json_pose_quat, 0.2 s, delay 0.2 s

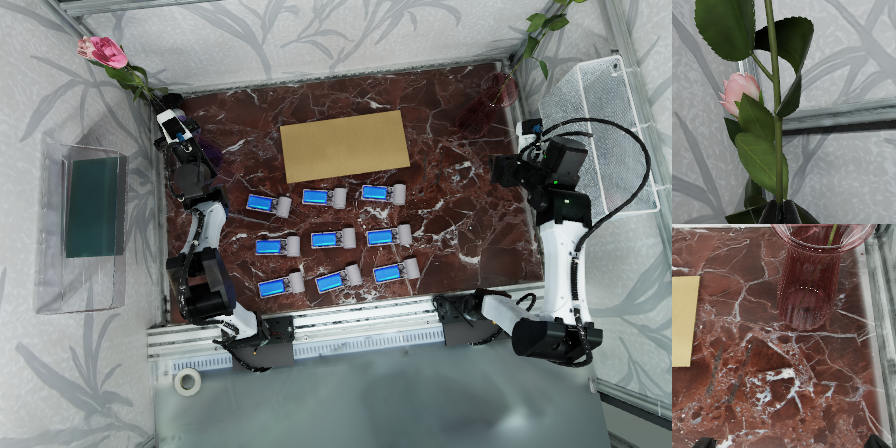R 360 -370 246, 66 1 -75, 0 -100 -1, 75. L 532 415 350, 83 40 39, 49 -86 -15, 3. Camera 108 72 1103, 16 -2 -99, -11 -99 0
{"right": {"position": [0.360, -0.370, 0.246], "rotation": [0.004, -0.936, 0.000, -0.352], "gripper": 0.075}, "left": {"position": [0.532, 0.415, 0.350], "rotation": [0.253, -0.546, -0.078, -0.795], "gripper": 0.003}}

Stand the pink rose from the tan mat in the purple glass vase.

{"left": {"position": [0.543, 0.401, 0.301], "rotation": [0.263, -0.570, -0.037, -0.777], "gripper": 0.000}}
